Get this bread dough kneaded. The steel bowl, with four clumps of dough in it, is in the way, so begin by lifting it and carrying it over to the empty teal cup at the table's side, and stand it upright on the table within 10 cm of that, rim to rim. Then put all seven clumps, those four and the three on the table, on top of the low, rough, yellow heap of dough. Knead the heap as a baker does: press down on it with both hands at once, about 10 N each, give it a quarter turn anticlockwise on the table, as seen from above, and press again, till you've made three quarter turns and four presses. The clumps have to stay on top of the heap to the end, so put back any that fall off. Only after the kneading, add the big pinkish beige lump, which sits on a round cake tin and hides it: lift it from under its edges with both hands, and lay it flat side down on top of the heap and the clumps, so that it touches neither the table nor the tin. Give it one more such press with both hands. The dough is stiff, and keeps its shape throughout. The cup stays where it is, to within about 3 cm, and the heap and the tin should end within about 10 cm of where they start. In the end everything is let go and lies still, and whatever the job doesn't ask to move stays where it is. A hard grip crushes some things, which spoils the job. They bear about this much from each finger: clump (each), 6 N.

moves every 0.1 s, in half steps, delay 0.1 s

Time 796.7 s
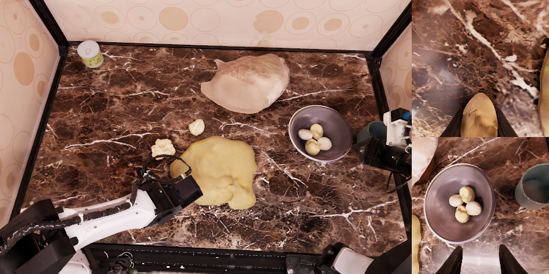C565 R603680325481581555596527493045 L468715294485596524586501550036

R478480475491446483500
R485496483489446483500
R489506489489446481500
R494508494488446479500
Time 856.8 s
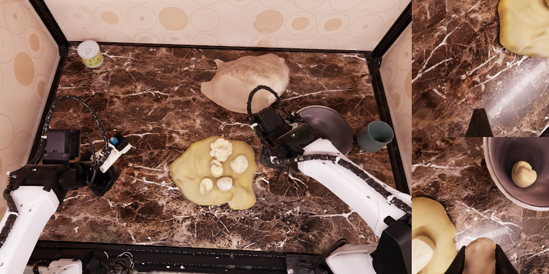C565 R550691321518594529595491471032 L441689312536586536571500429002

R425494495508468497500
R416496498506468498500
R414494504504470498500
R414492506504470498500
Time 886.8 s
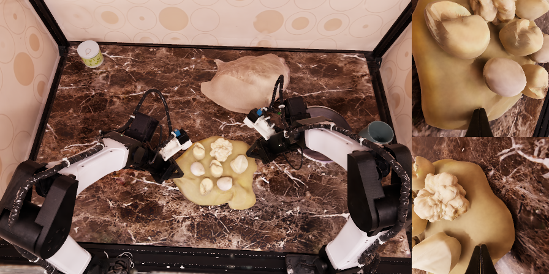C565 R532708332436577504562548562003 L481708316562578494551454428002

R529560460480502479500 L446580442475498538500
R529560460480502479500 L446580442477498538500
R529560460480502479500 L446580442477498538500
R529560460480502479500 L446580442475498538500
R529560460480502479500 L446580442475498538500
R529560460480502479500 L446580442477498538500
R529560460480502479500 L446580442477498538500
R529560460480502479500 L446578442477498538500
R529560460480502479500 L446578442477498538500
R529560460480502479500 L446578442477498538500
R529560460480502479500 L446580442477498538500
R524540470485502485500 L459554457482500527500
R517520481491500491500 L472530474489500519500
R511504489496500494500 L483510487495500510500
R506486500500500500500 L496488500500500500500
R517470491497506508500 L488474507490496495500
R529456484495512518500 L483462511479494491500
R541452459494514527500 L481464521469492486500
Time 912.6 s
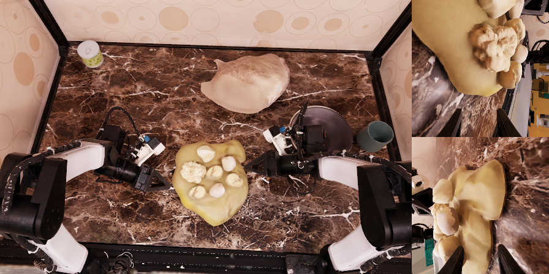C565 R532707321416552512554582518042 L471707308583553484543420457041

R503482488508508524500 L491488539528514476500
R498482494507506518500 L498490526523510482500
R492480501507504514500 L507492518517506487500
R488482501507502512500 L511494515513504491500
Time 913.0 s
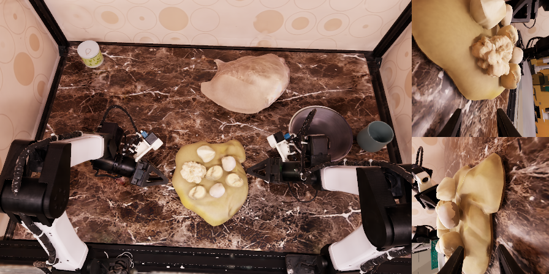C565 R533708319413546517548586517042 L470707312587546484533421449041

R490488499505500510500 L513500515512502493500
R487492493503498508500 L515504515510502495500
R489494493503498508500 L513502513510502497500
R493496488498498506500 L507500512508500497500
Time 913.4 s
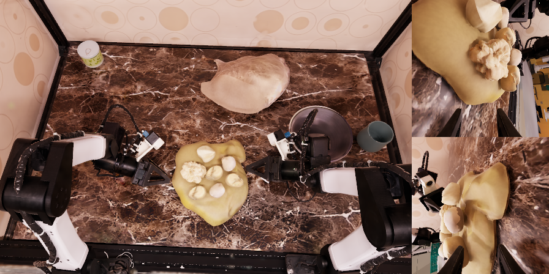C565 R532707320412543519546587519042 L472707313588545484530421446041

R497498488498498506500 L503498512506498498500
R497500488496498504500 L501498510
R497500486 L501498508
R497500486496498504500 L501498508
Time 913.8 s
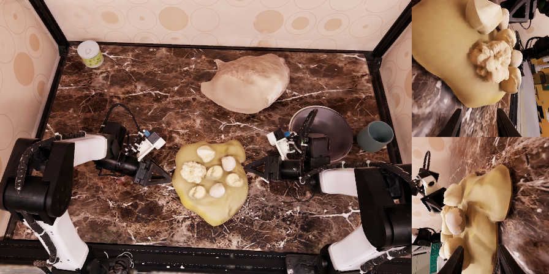C565 R532706320411542520546587520042 L472707313588545484530422446041

R497500488 L500498506
R497500492 L500498504
hold
hold
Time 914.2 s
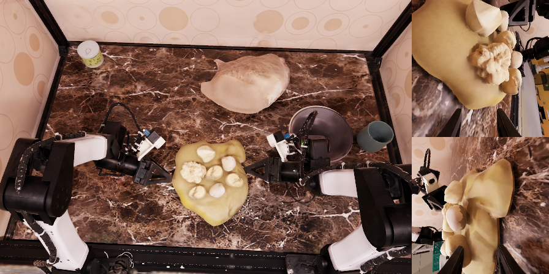C565 R531706319411541519544588519042 L473707314588544485530422444041

hold
hold
R486500499 L514498501
R470502498 L530500500
R460498503502498502500 L544498495500502498500
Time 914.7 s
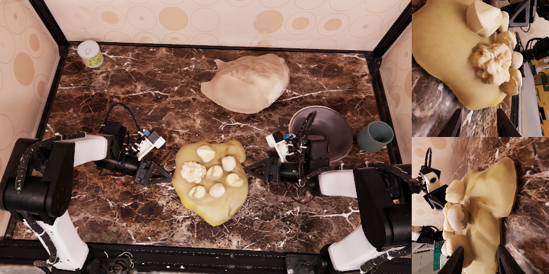C565 R530706318410540518543588519042 L473708314589544485530422445041

R463492513506500502500 L549490490500502494500
R470476522514498505500 L539478487495502488500
R470460528527492508500 L540470473491508483500
R470452526531490510500 L542462467490510477500
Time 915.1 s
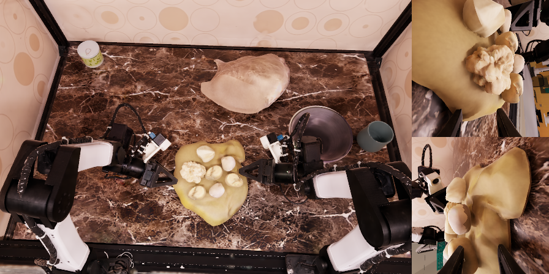C565 R526706317410540517542589517042 L477709312588544485531420449041

R468446526533488514500 L543454459490512473500
R468446526533488514500 L543454455494512472500
R466448523529488514500 L541452455498512474500
R463448519523488514500 L539452457504510476500
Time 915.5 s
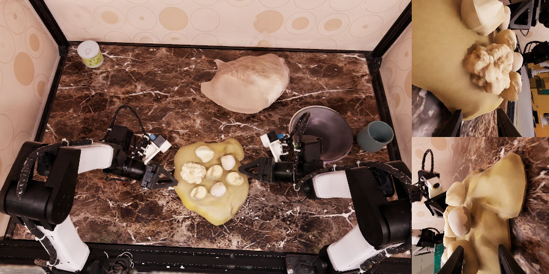C565 R527706319410540520543588519043 L477709310589543485531418451042

R459448513519488517500 L535450463508508477500
R455448511515488519500 L534448471513506479500
R453450509511488519500 L537448483519504481500
R448450508508486522500 L538446495523502480500
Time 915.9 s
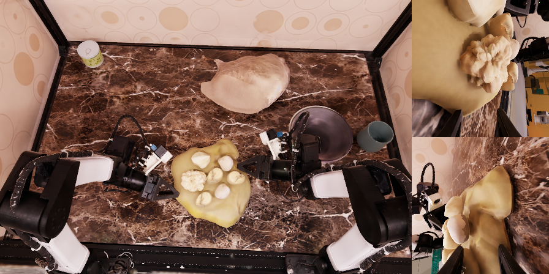C565 R525706322411540523544588519043 L478708301589543483532416456042

R446450506505486520500 L538446505527500480500
R446450506501486520500 L539444515527500480500
R444450502499486520500 L542444523527500480500
R444452500496484522500 L544442529523500478500
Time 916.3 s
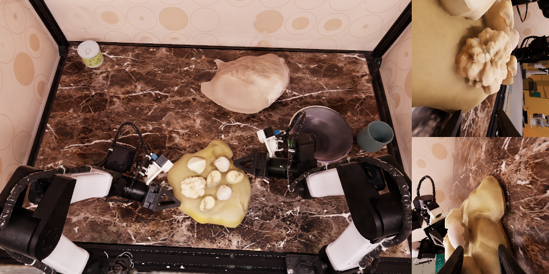C565 R523706324411539525543589514043 L480708295588544483535415461042

R440452496494482523500 L542442533522500476500
R437454490492480523500 L541442537518500477500
R435456485488478523500 L543442537516502477500
R432460477484476523500 L543442537512504475500
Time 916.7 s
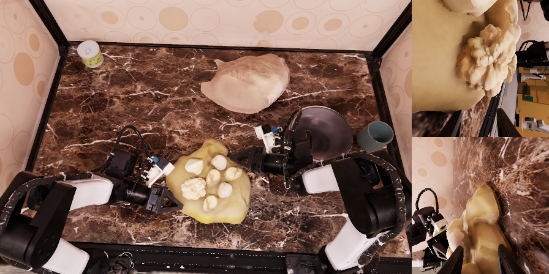C565 R520706328412539527542591507043 L481708293589543483538412471042

R430462471480474524500 L545442537508506473500
R429462465478472524500 L543442541506506471500
R431464459478470524500 L545442543504508470500
R435466455480470524500 L543442547510508469500
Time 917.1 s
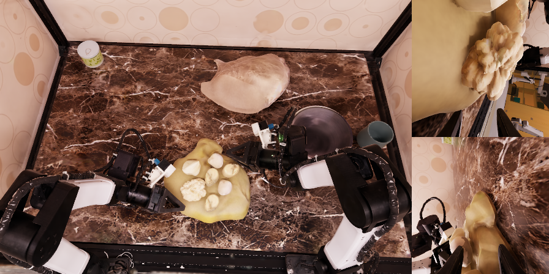C565 R518706331412538527539592499043 L482707291589541480538409485042

R436466448481468521500 L544444549516510471500
R458476467487478515500 L527458540519508479500
R477488488490490507500 L512474533519506489500
R477488486490488507500 L510474533523504488500
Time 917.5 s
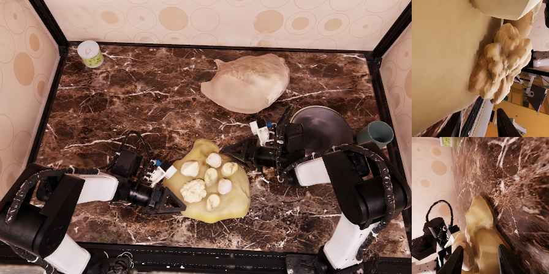C565 R516706332411538527538592495043 L483707290590537476538407496042

R494500504490496503500 L498486526524502494500
R514510521490502497500 L483498517520500501500
R524516530492506495500 L479504512516498505500
R544500521494508494500 L461488517514498505500
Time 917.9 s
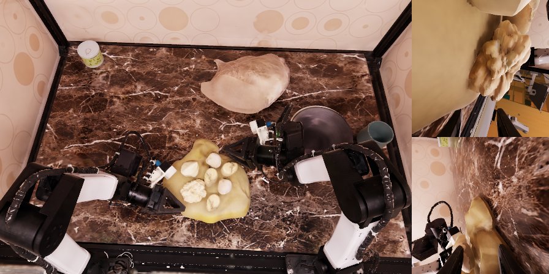C565 R516706333411539525538592491043 L482707290589538476537407493042

R559480506498506494500 L447474518512500505500
R560464500 L445466518510502505500
R552452492506500498500 L451466512508504505500
R531466492 L468478494506508506500
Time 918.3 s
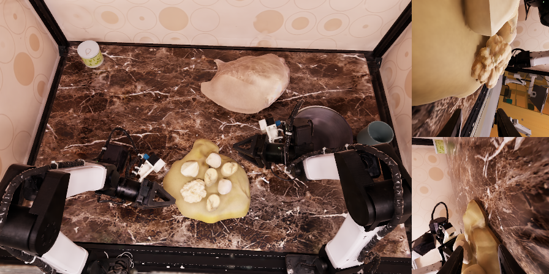C565 R524705335413541527539591487043 L475703295591538481537407490042

R515488491 L483490487503508508500
R506500494 L495500488505508508500
R502500500 L500502496505506508500
R500500500500500500500 L500500500500500500500
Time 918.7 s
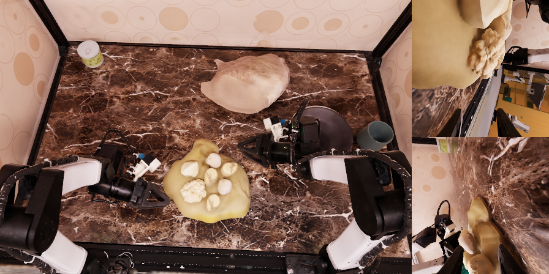C565 R526702334412541526539591487043 L473702293591537480536407491042

hold
hold
hold
hold
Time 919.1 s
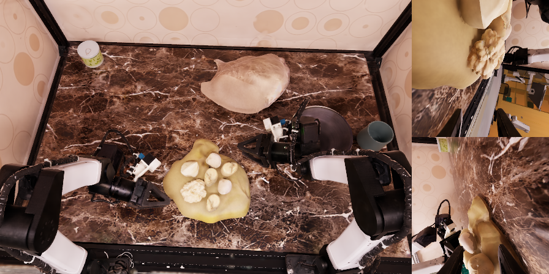C565 R526702333412540525538592487043 L473702294591537480536407490042

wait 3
R511476481512496497500 L483480513500500502500
R521454460522490494500 L466460527498502506500
R528444448535482489500 L462458551500502506500
R530444450545476489500 L462468561503504508500
R532484448547474487500 L470504552499508510500
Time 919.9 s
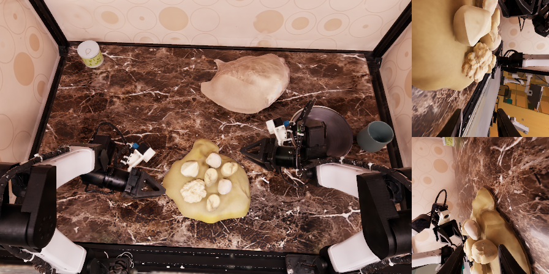C565 R528696328412540525541591499043 L470696301591537482536407489042

R532520438545472487500 L473526548499508510500
R521526450531478490500 L480528530499508510500
R513526463529480492500 L481532517501508510500
R508520477530484496500 L485530511503506508500
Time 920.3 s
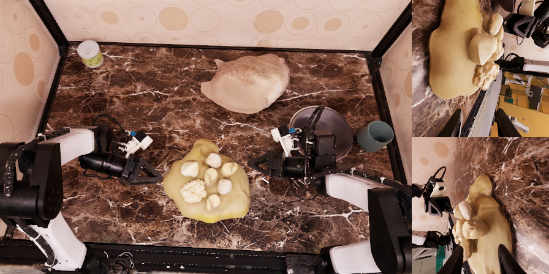C565 R532699320412541523545587519043 L467698309590539481537408489042

R510528477526486496500 L487534513503506508500
R509528481524488496500 L487534515503504508500
R507522487522490498500 L487530517505504508500
R504510496520492499500 L489522515507504508500
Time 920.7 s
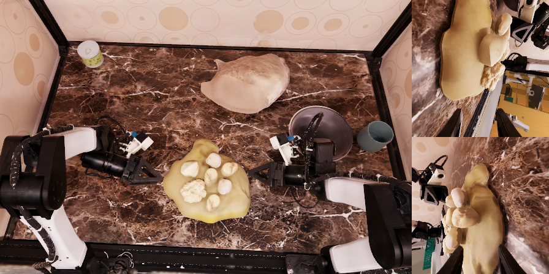C565 R533704316411542521546584529043 L466702310590539479538408490042

R498506498514496501500 L493520513507504508500
R492502501512496501500 L499520510507504508500
R490504499508498501500 L503522508505504508500
R488506499506498502500 L503524508503502508500
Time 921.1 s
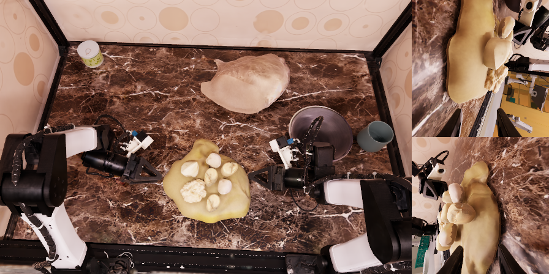C565 R533706315411541521546582535043 L466703311590540481538408487042

R484506497 L506524504500504506500
R488504501 L506522500498504506500
R494502504 L504518496498504506500
R499500508 L500514496498502506500
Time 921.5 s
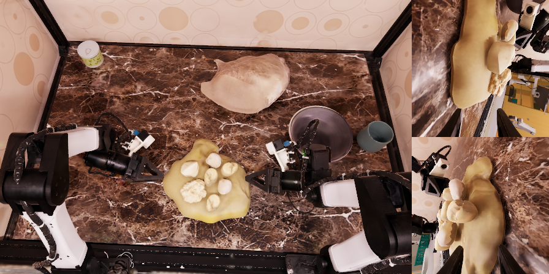C565 R531707314410539520544582536043 L467705313589541481539409486042

R500502506 L500512496498502506500
R500502504 L500512494496504506500
R500504502 L500510494498504506500
R500504502 L498510494498504506500
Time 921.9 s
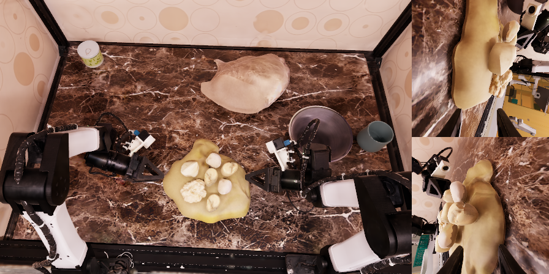C565 R531706314410539521544582537043 L467705313589541481539409486042

L498508496
L498506498
hold
hold
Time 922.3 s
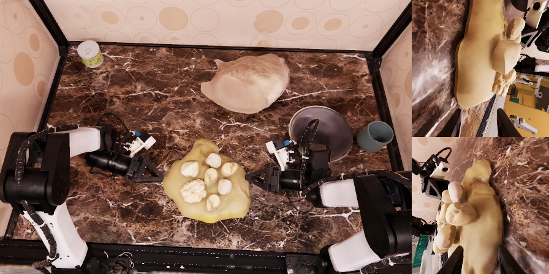C565 R531707315411540522545581537043 L467707312588543480541410486042

hold
hold
hold
hold
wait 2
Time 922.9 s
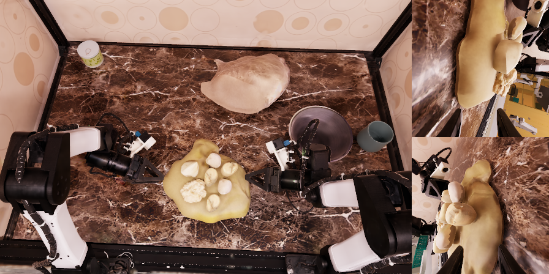C565 R531707315411540522545581537043 L467707312588543479541410486042

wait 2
R488498495 L514498501500500498500
R469498492502498500500 L532498500500498496500
R462492495506498502500 L544494495500498494500
R462486505510500503500 L548490493497496490500
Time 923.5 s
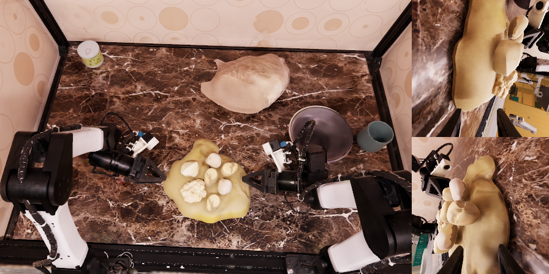C565 R529707313411540521545581537043 L469707311587544478542410487042

R465468515517494511500 L541476487495496482500
R467450520525488514500 L543466479490500477500
R469442518529482516500 L542458475490500471500
R467438518533478518500 L546450471490502467500
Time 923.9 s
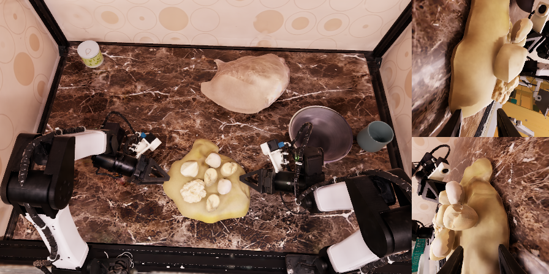C565 R527708314412541524547580536043 L470708311587545479544411490042

R465438521537476515500 L544448469490500467500
R463438521539474515500 L540448469492500467500
R463438519539470515500 L540446467496500466500
R459440513539466515500 L538446469498500466500
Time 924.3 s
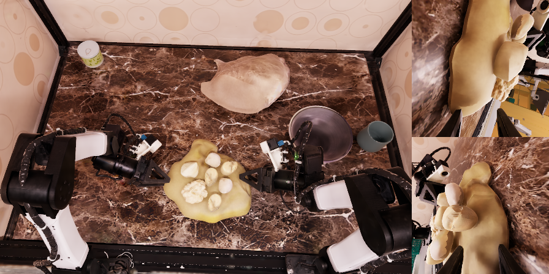C565 R527708316413542525549578540043 L471708309587543478543410492042

R457440509539460515500 L538444471504500466500
R454440505539454515500 L538444475508498465500
R450442502537450515500 L539442479512496465500
R446444496533446516500 L539440487516494465500
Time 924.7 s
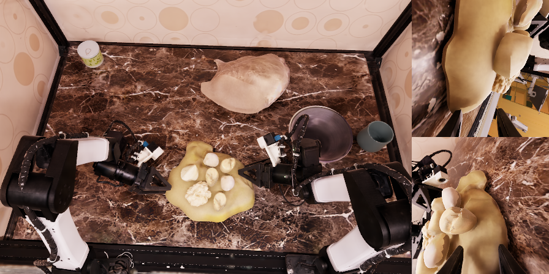C565 R527708320413544524549571550043 L472708303588541475541409494042

R443444490527442516500 L540440495520494465500
R441446484523438516500 L540438501521492462500
R438448480519436517500 L544438505523494462500
R438448472513434517500 L545436507525494462500
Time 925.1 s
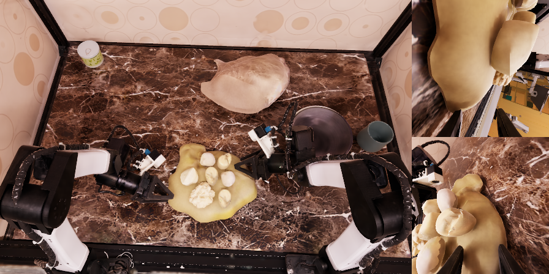C565 R524708326414548515546562564043 L474708298588541476541409494042

R437450466507434518500 L547436511527494462500
R437450462503434516500 L547436515531496462500
R439452454497438516500 L548436521533498462500
R442454448493442517500 L544436527535500463500
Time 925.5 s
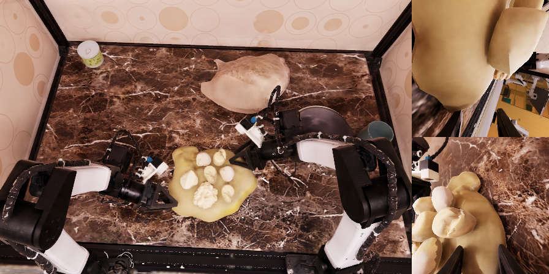C565 R520709330416555501535554577043 L477708292589541479541409496042

R448456440489450517500 L538436533538500465500
R451458435487458517500 L537436537540502467500
R474474446485470511500 L523452534534500475500
R493490458486480503500 L508468529531498484500
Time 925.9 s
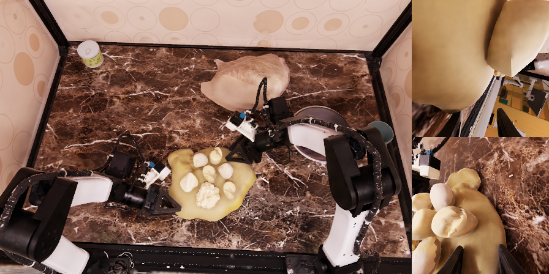C565 R517708332419559490525548584043 L480708290589540479541409499042

R514502471482486497500 L486482523529496492500
R535516483481492489500 L469496514526496500500
R537520485481496489500 L471500508522496500500
R549496484483498489500 L459486509518498501500
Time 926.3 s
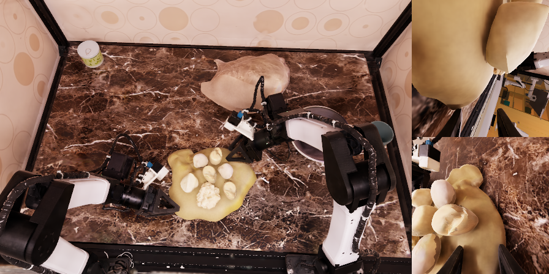C565 R517709332421560485521548585043 L478707290590540482540409496042

R563472487483500491500 L448470506514500501500
R569460487483500489500 L445460510512500501500
R559448490487500493500 L450456506512502499500
R535456485492498497500 L469470490508506499500
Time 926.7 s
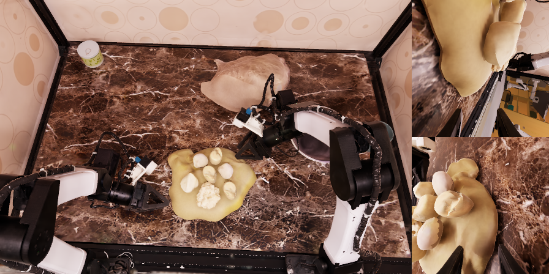C565 R525707334423562483523551583043 L471704294590541487541409492042

R517466483494498498500 L485484485504506500500
R505474484 L499494486504504502500
R501476488 L502498496506502502500
R500500500 L500500500500500500500
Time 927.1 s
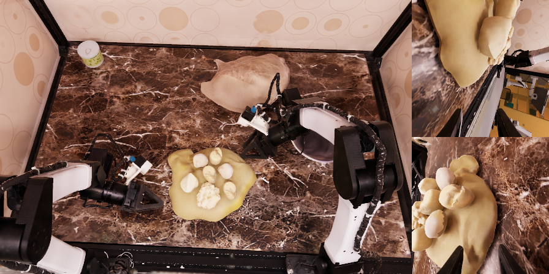C565 R528705333424562482524553581043 L468702292590541485541409492042

L500500500
hold
R502498496
R502498494
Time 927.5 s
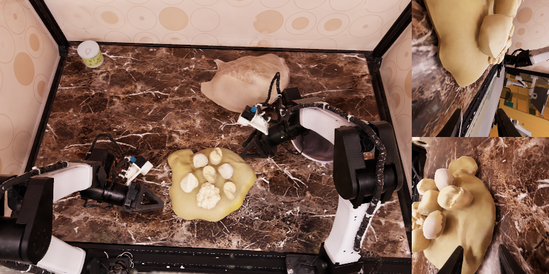C565 R527705334424563483524552582043 L469702292590541484541409493042

R502498494
R502498494
R502498496
hold
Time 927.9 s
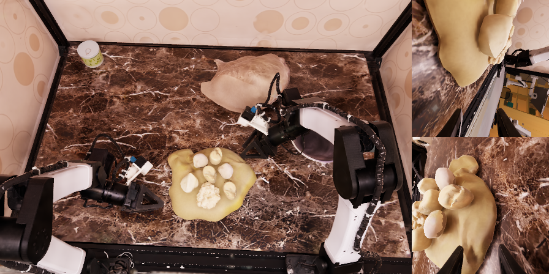C565 R528705333424562482524553582043 L469702292590541484541409493042

hold
hold
hold
hold
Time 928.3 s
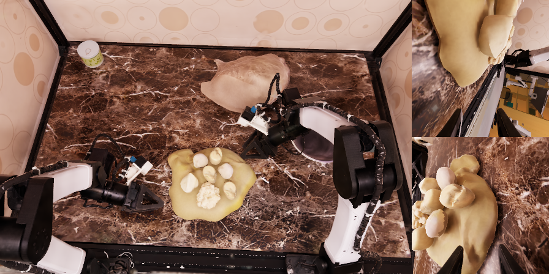C565 R528705333424562481523553581043 L469702292590541484541409493042

R495490490500510494500 L512496505511504507500
R493480480497518488500 L527494510517506515500
R488472471497526480464 L539494515526510524464
R486458475500530478464 L543500519528510532464
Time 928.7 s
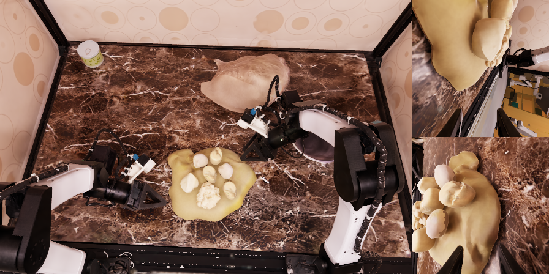C565 R527706330426564481529556578034 L471700293588545485543411486032

R485464487502534478482 L536510524529508536484
R489478491500534478500 L530514528531504538500
R492496497501530480500 L523516534528502530500
R494506498501526484500 L519518539526500522500
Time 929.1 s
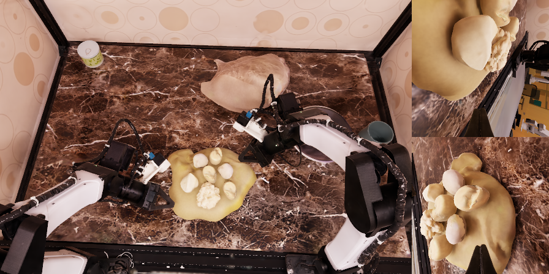C565 R524701325431572489543553573002 L477701292578560484554421471003

R492512503503520490500 L515524539517496515500
R490516505506514496500 L517530535513496509500
R493510509508508499500 L512526529508498505500
R495506510510506499500 L510520523508498503500
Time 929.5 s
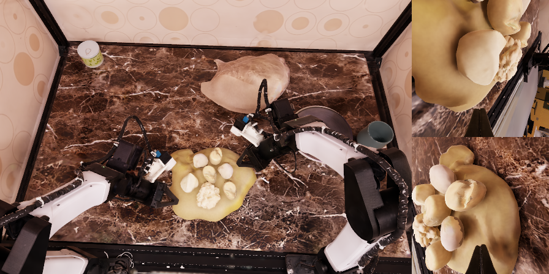C565 R524704323435576491552553568002 L479704295574566488560427467003

R497504512510504499500 L505516518508500501500
R497506508508504499500 L505514514508500501500
R498512504506504500500 L503522508
R500518502 L500528506
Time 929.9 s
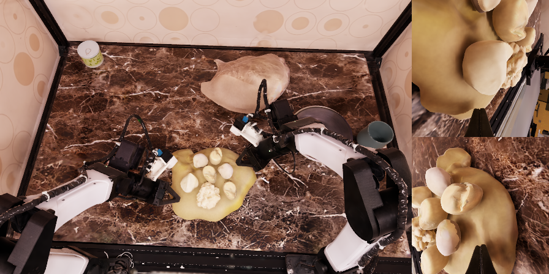C565 R523705324435576493553551568002 L480705297574566490560428466003

R506526498502502494500 L492536499499500510500
R512530495499502490500 L485538493497498516500
R517536491497504486500 L479540491497498520500
R521542486495504482500 L473548488496496524500
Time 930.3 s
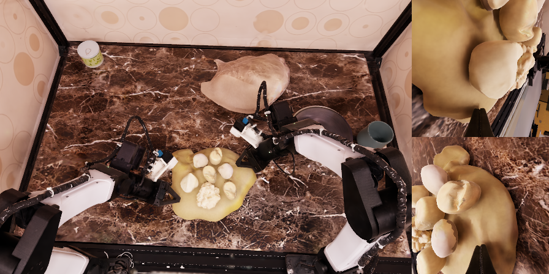C565 R523706324435576493553551568002 L480708297574567490560428466003

R525548484495504480505 L469552484494496527500
R527550482494504478505 L467554482492496527500
R531552482494504478500 L465556482492496529500
R533556480492506474500 L460560479492496531500
